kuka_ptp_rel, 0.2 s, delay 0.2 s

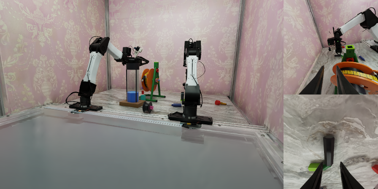R joints 5 130 109 -67 5 8, 445 -278 45, 2 -9 -100, -4 -100 9, 40. L joints -9 113 88 14 73 23, 461 68 281, 13 -99 -7, -97 -11 -21, 29. Camera -796 -343 273, 92 33 -19, 34 -94 0

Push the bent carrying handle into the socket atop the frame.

R: PTP_REL {A1 0.34, A2 0.27, A3 -0.56, A4 1.04, A5 0.65, A6 0.54}
R: GRIP(39.8)
L: GRIP(28.8)
